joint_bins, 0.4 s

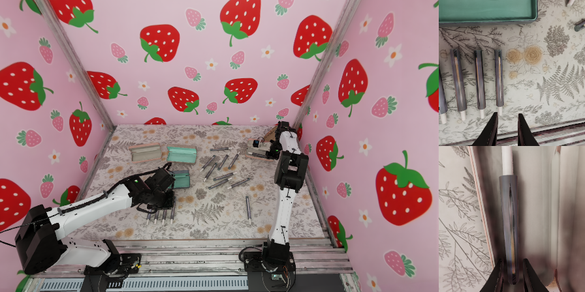R joints -12 142 123 -61 -11 -85, 515 -390 24, 22 15 -96, 93 -32 16, 23. L joints -46 78 55 -49 -1 -45, 201 104 102, 23 -21 -95, -3 -98 21, 23. Camera -148 -78 893, 65 -3 -76, -2 -100 3

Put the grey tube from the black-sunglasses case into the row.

128 128 128 128 128 128 60 128 128 128 128 128 128 60
